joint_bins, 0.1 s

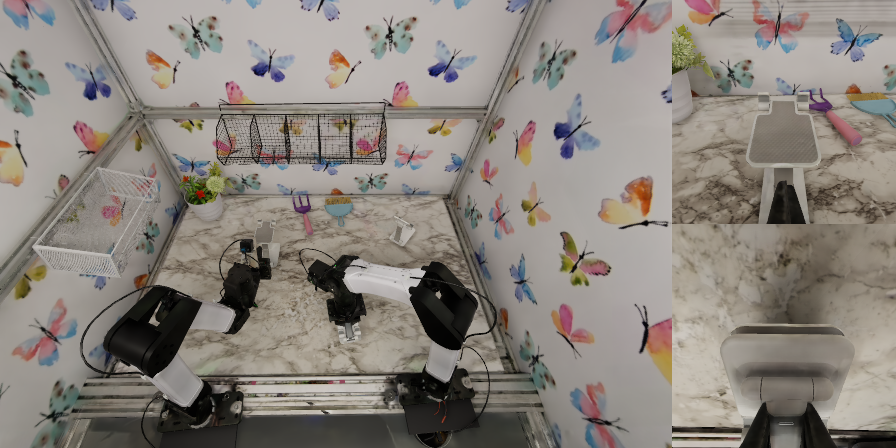R joints 50 102 69 -64 -1 45, 178 -89 61, -11 -7 -99, 7 -100 6, 21. L joints -27 98 27 61 -20 -4, 395 167 137, 98 -12 -16, -12 -99 0, 0. Camera -127 -23 875, 64 -6 -77, -9 -100 0

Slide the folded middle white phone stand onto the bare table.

128 130 125 132 127 127 26 128 128 128 128 128 128 0
